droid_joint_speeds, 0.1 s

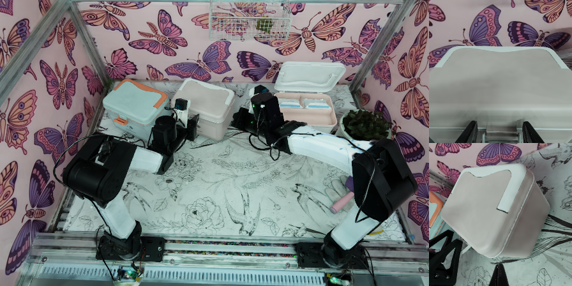R joints 36 97 63 2 1 43, 399 -10 180, 69 51 -51, 15 -80 -59, 0. L joints -21 97 34 52 1 0, 427 144 147, 92 -35 -20, -36 -93 0, 41. Camera -161 37 842, 56 3 -83, 4 -100 -1

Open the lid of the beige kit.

[-0.02, -0.01, 0.01, -0.01, 0.01, -0.02, 1.00, 0.00, 0.02, 0.01, -0.02, 0.00, 0.00, 0.58]
